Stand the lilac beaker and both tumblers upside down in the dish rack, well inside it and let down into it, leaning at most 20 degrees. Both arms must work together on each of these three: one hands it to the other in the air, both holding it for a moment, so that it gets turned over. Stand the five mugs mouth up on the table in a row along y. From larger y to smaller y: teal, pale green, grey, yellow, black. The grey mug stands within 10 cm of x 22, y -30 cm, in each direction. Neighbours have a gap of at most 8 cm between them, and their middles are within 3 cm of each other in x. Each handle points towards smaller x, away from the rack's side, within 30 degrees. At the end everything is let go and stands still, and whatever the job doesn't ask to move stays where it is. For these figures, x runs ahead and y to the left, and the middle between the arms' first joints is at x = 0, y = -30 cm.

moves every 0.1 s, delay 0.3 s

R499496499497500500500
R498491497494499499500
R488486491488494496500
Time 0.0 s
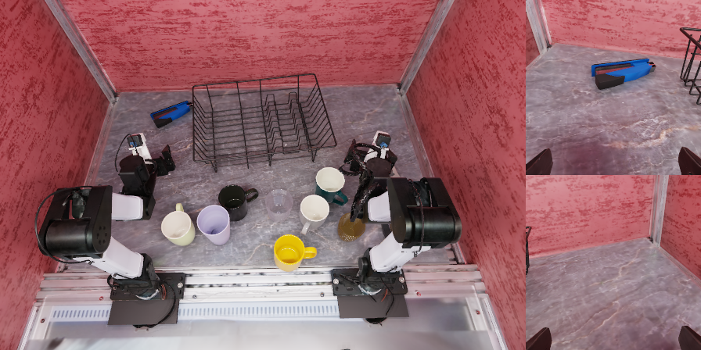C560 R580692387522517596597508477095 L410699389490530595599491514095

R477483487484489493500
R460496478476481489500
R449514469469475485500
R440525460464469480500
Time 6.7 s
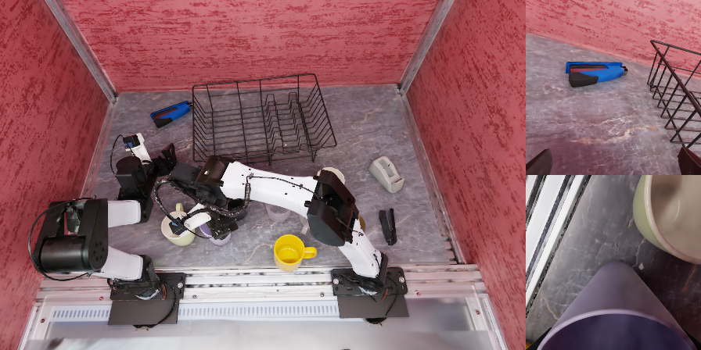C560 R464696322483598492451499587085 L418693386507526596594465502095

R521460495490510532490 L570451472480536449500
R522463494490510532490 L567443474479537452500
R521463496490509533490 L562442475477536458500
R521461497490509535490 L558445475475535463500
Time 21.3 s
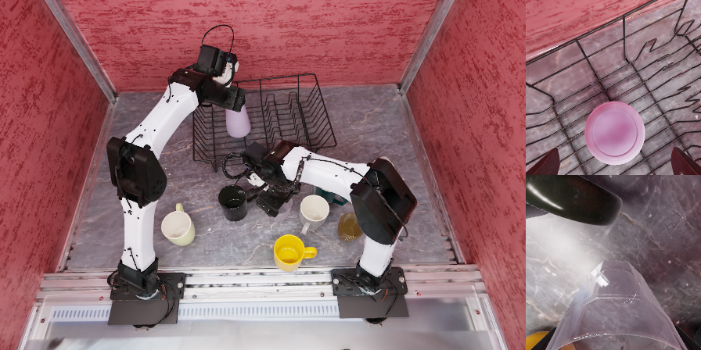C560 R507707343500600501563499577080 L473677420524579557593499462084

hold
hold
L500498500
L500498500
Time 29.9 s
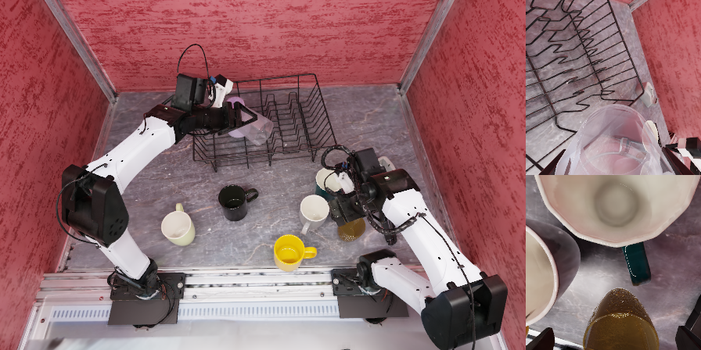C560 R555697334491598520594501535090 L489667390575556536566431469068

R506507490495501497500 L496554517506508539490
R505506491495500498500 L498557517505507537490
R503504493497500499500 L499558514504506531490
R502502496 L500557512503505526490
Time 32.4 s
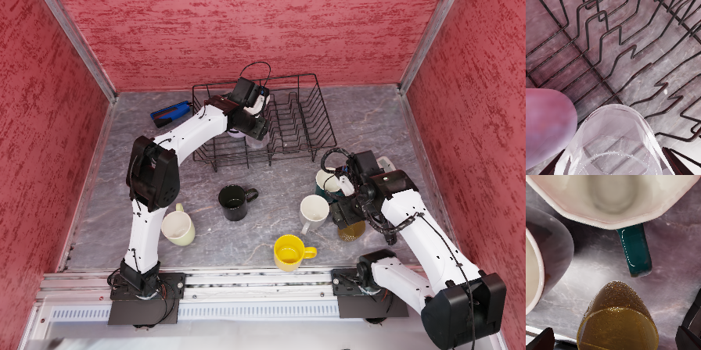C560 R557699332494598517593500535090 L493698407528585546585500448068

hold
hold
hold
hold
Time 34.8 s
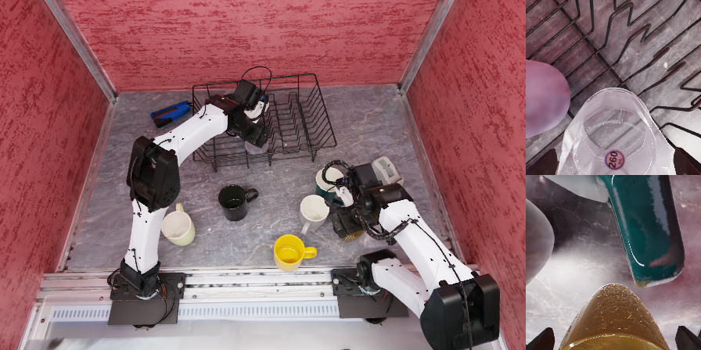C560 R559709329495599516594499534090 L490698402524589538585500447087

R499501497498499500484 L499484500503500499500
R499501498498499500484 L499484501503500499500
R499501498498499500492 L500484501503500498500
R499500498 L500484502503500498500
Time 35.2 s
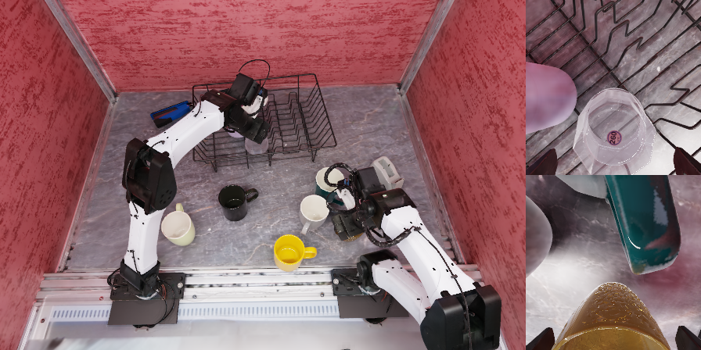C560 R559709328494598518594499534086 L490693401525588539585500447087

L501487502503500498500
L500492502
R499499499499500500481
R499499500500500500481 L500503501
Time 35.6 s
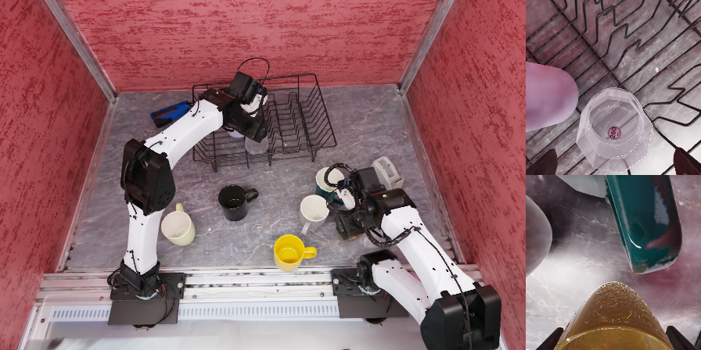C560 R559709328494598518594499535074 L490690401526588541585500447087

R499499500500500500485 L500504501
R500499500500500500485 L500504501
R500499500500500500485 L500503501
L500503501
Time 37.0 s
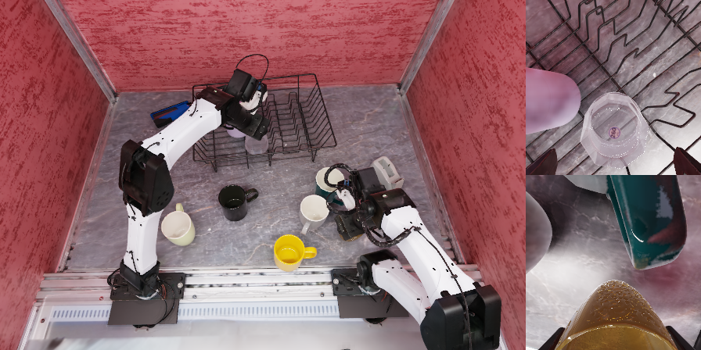C560 R559709328495598517594499535071 L490688402527586542585500447087

R499499502 L499504500
L500504499
L499503499
L500503499
L499503500
L500502500
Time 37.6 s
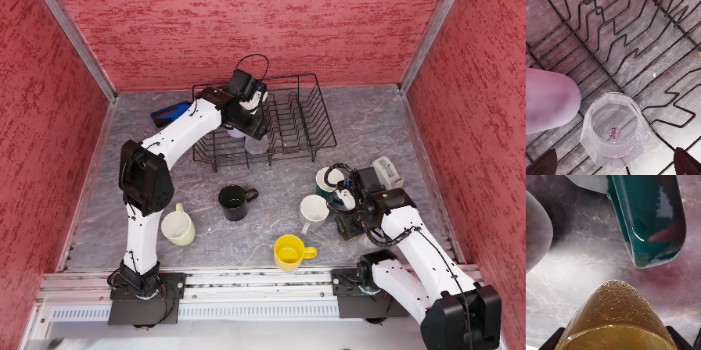C560 R559709328495598517594499535071 L490688402527586542585500447087

L500502500
hold
L500502500
hold
L500502500
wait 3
R501497498 L496494499500495490500
R501493497 L493486498501490480500
R502485495498500500490 L484466491499483460500
R502479492496500499490 L476433492502476441500
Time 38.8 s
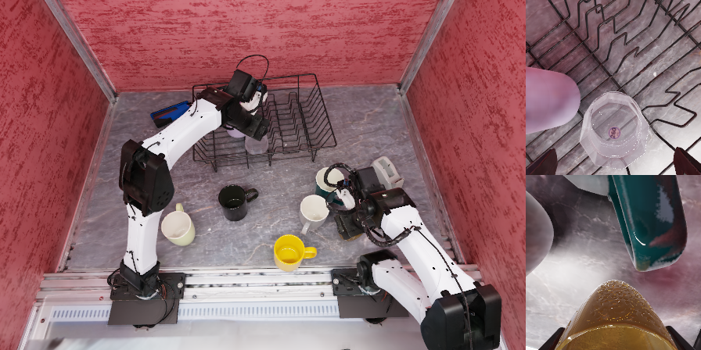C560 R559709328494598517594499535071 L490689401527587542585499447087

R503473490495500499490 L472407489501474428507
R503472488495500499490 L475395484500477421507
R503472487495500499490 L485401473496487423500
R503472487495500499490 L489412462492495426500
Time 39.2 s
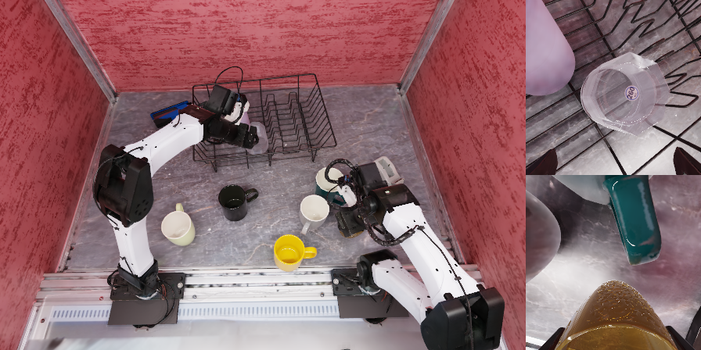C560 R559703329494598519594499535071 L481692394544580541589470465089

R499471490495499502490 L495421453489504434500
R495470493496499504490 L498425447489509441500
R487470499499498509490 L505431448491512452500
R481470503501497513460 L509439450493513461500
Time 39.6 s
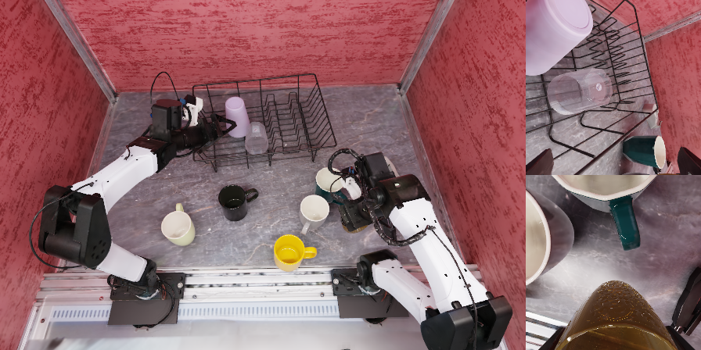C560 R559692329494598519594499535071 L471674386575541552553416490093

R474474508503495518460 L515454462496511474500
R469477512505495521460 L520469470498509484500
R464480515506494524460 L516477481501506491500
R461480519508493526490 L508482488503503495500
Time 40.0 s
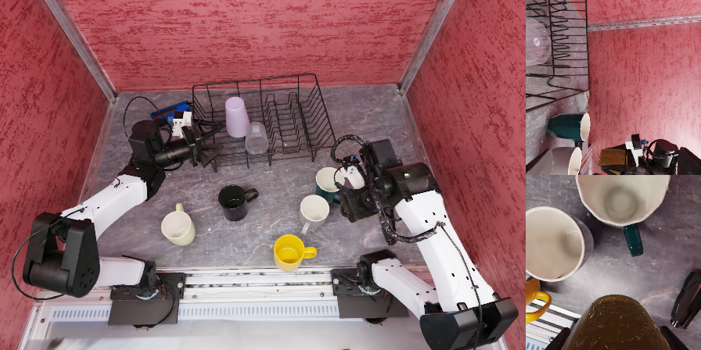C560 R555681331486597522593505536065 L472662372589510545510401502093

R458478524510493528490 L500483494504501496500
R457475526512493530490 L499484495504500497500
R455473527513493531490 L499485495505500497500
R455472527513494532490 L499485495505500497500
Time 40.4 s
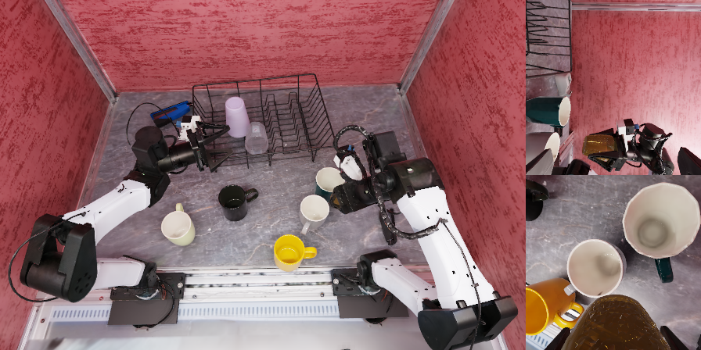C560 R546676335466591525588522541065 L477659367592505539502400506093

R455473526512494533490 L498487496505500498500
R455473526512493533490 L499491497503500499500
R454469525513492533490 L500497499
R454466525514491533490 L500500500
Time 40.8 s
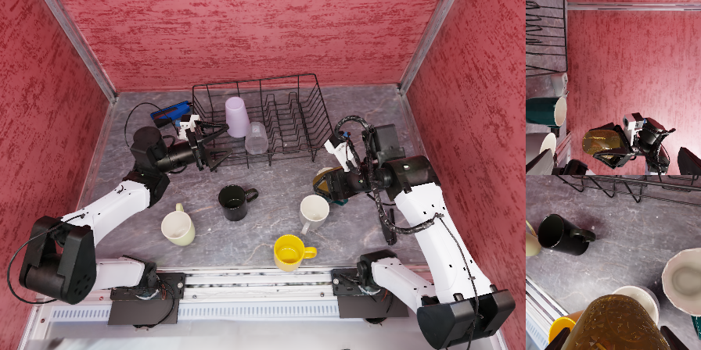C560 R535670342442575531578540548065 L477657367592502539501400504093

R455464524515491534490
R457462523516491534490
R459460520516491533490
R461457518517491533490
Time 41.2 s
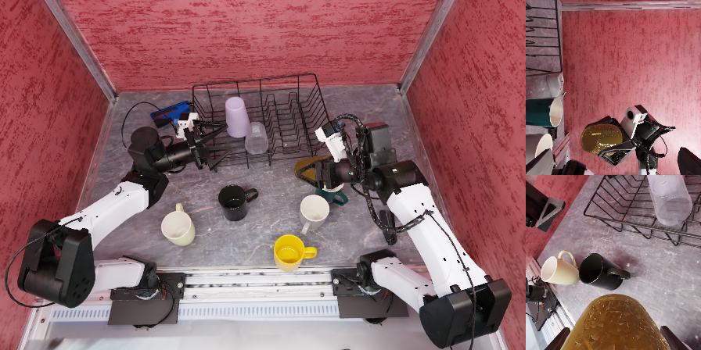C560 R523664349422553534562555555065 L477655366592500539500400502093

R464457515518492532490
R468459512517492531490
R472462510516493528490
R475465508515494526490
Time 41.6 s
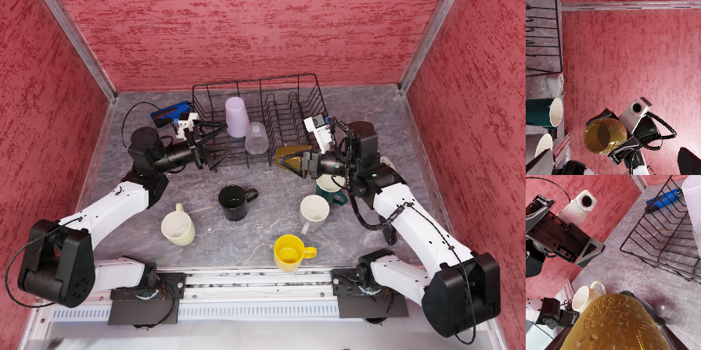C560 R511659356409526532541566563065 L477655366592500539500400502093

R479471505513495522490
R483478503511496519490
R489485502508498513490
R494492502505500509490
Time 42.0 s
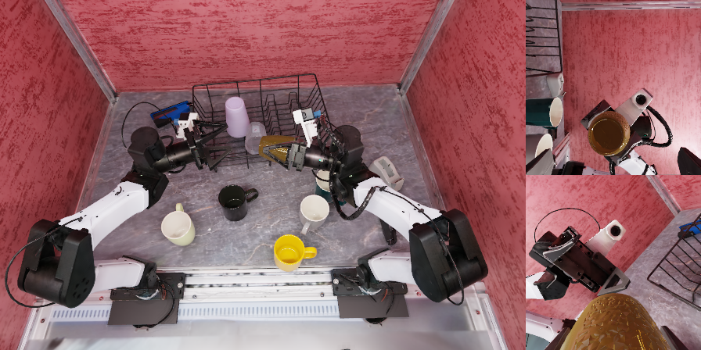C560 R501656361404503527521570568065 L477655366592500539500400502093

R499492501505501506490
R501492501505502505490
R503493500505502504490
R503493500504502503490
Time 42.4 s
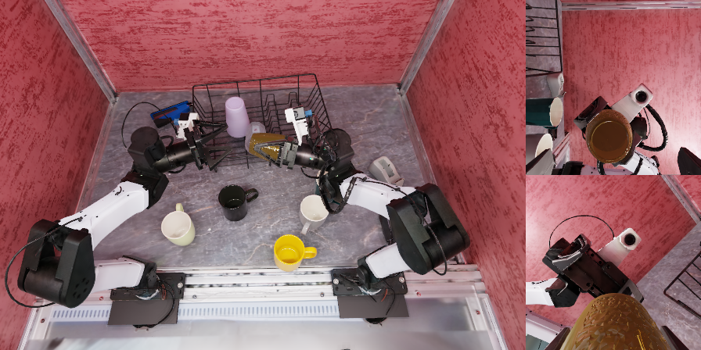C560 R495655362403493522511571570065 L477655366592501539500400502093

R503494500504502502490
R503495500503502502490
R503496500503502502490
R503498500502502501490
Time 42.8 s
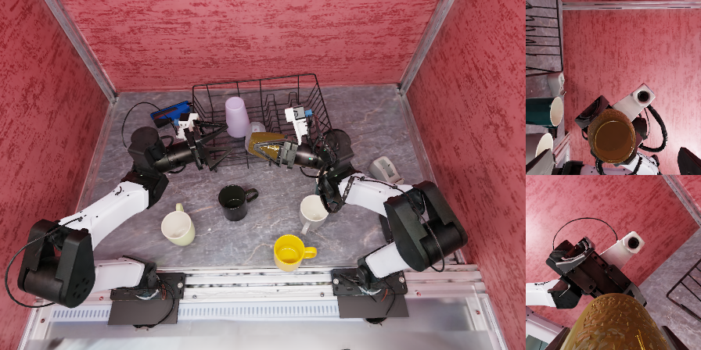C560 R495654362403491522509570571065 L477655366592501539500400502093

R502500500
hold
hold
hold
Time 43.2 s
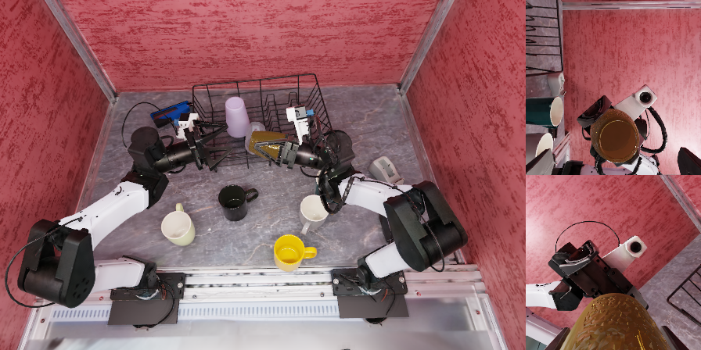C560 R496653362403488523509568572065 L477655366592501539500400502093

hold
L509501505500502503500
L518501509501504506500
L528500510501504506500
L535500506502503505500
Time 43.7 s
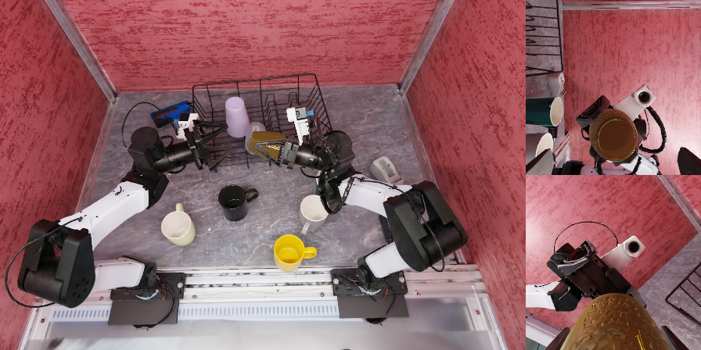C560 R496654362404489524510569572065 L477655366592501539500400502093

L532502501501501503500
L527501500
L516500501
L510498502501498500500
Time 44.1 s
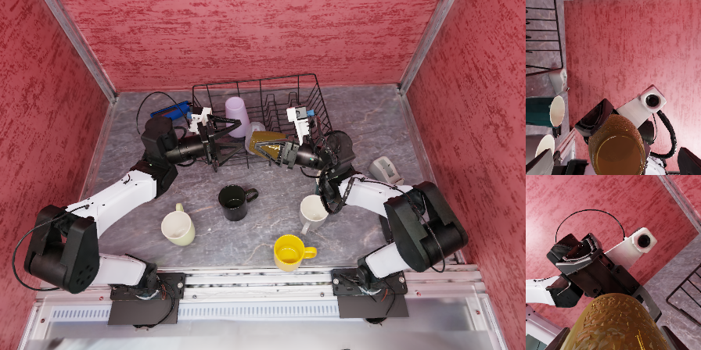C560 R496653362404488524510568572065 L486655368594505533505400501093

L504497504
L502497504
L502495503501498500460
L502495503502498499460
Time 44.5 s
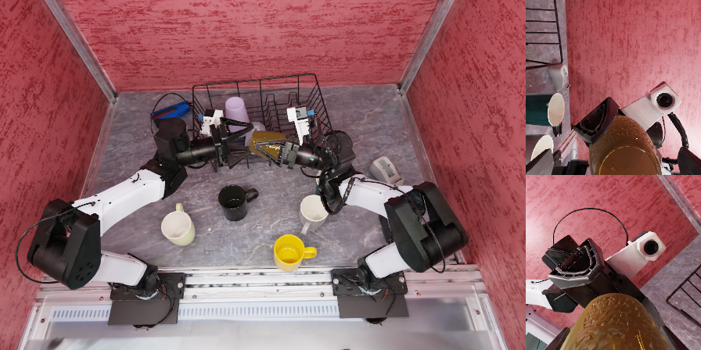C560 R496653362404488524510568573065 L492657367595507532507400502093

L502495503502498499460
L501497502501499500460
R500496500 L501498501500499500460
R499498500 L502497500501500499474
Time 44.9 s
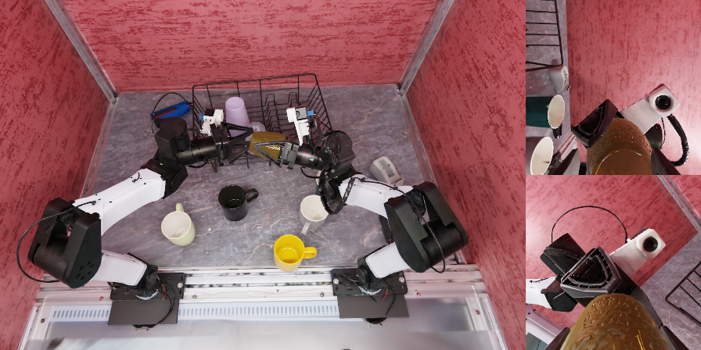C560 R496654362403489524510569572065 L492656367594507533507400502050

L502494499502501499491
L502494498
L502495498
L501496498
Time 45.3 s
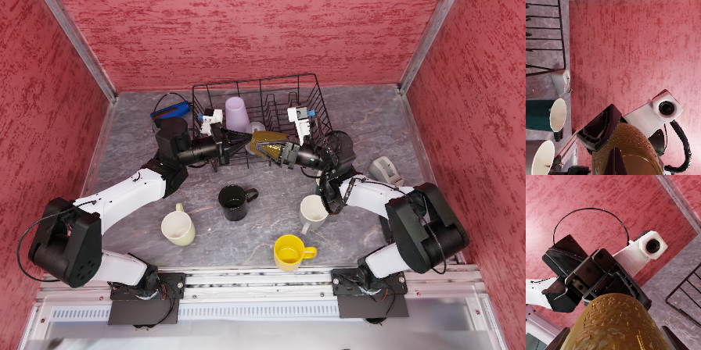C560 R496653362404488524510568573065 L492657369593508535507400503000

L501497498
L501497498
L501498498
L501498498
L501498498
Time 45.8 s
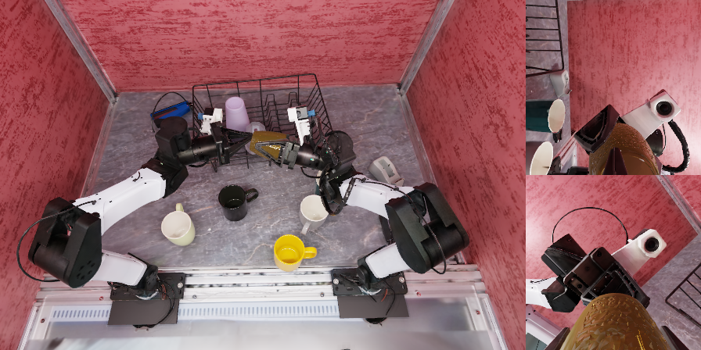C560 R496653362404488524510568573065 L492656369593507535507400502000

L501499498
L501499498
L501499498
R499500500512501497490 L498499496500502501540
R499500500524503494490 L495500495500504502540
R500498499541505490490 L491502493499505505540
R500493498554507488490 L487509490496507507540
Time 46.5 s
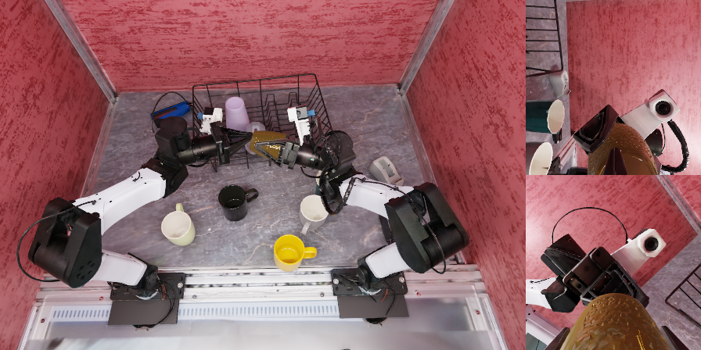C560 R496653362404489524510568573065 L492656369593507535507400501007

R500493498552507489490 L485507492495505507540
R501493498546506490490 L484507493495504506529
R501493499531504494490 L484505500496500505512
R501494500519503497490 L486503503497498503505
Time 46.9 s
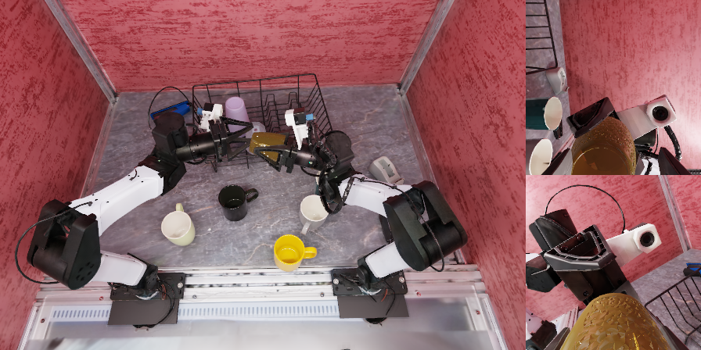C560 R496655362403490524518539590065 L492653367595507530508400497073

R502494500511502499490 L489503503497497502500
R502495499507501500490 L490504503497496502500
R502495499504501501490 L490505504497496502500
R502495500503501501490 L490505504497496502500
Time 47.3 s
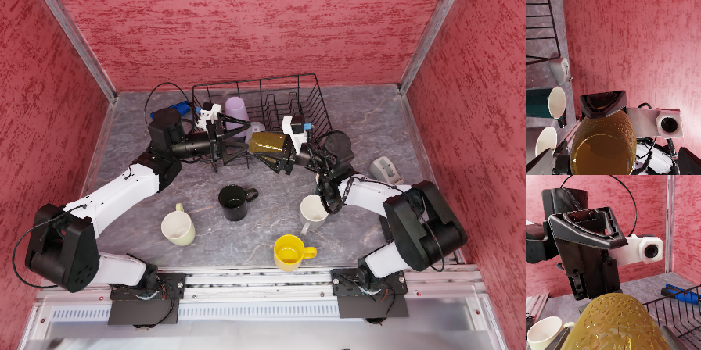C560 R495654361404489524523511597065 L490653365596509525510401497093

R501495500 L490505505497496502500
R501497500 L490505505497496502500
R501497500 L491504504498496502500
R501497500 L494504502498497501500
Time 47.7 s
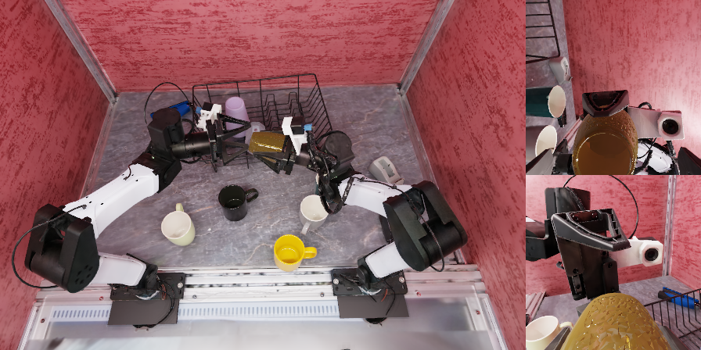C560 R495654361404488524523507597065 L490653365596510525511401497093

R501498500 L497504502
R501498500 L499504502
R501498500 L499505502
R501498500 L499505501
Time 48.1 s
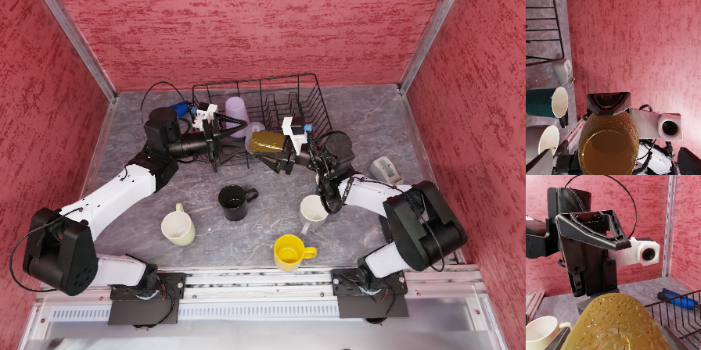C560 R495653361404488524523506597065 L488653366596511527512401499093

R501498500 L500504501
L500504500
L500504500
L500504500
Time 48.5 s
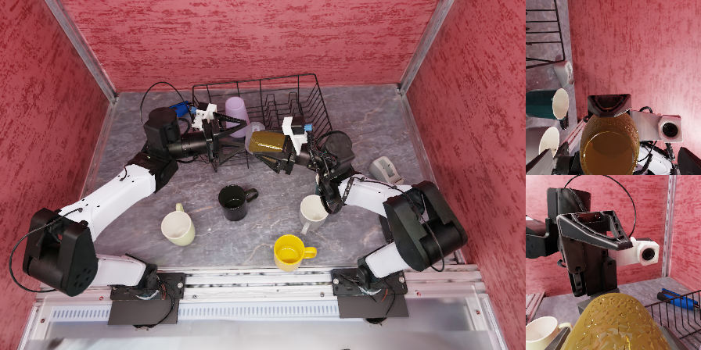C560 R496653361404488524523506597065 L487653366595511528512401499093

L500502500
hold
hold
hold
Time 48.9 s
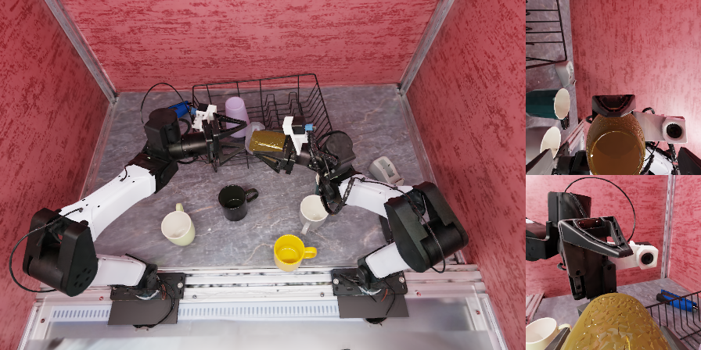C560 R496653361404487524524505597065 L487654366595512528512401500093

L506500500
L512500499
L521500497501499500500
L529500496
L530501496
L526500498
L517497500501499499500
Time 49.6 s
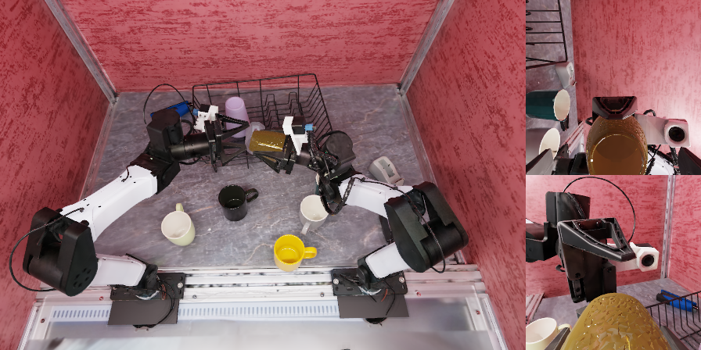C560 R496653361404487524524505597065 L490654366595512529513401501093

L512494500
L508493501
L507493501502501498500
L507493501502501498460
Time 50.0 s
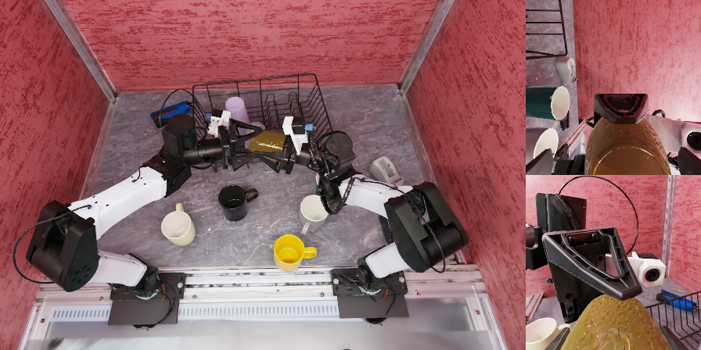C560 R496653361404487524524505597065 L496657364595514529514401502093

L507493500502502498460
L506493500502502499460
R501498500 L506497499501502500460
R501498500 L506497500501501500460
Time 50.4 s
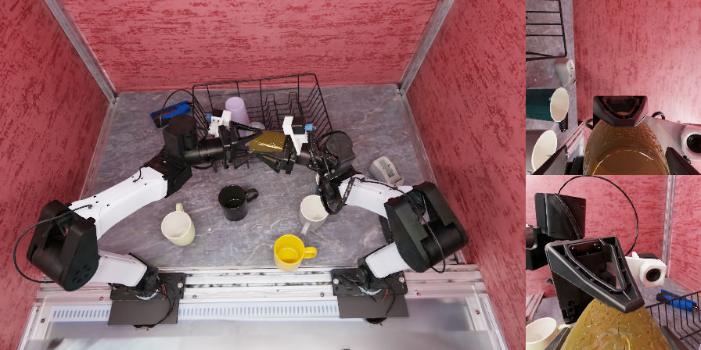C560 R496653361404488524524506597065 L497656364595513530513401502068

R500498500 L505497499501501500460
R500498499 L504497499
R499498499 L504497498
R499498498 L503497498
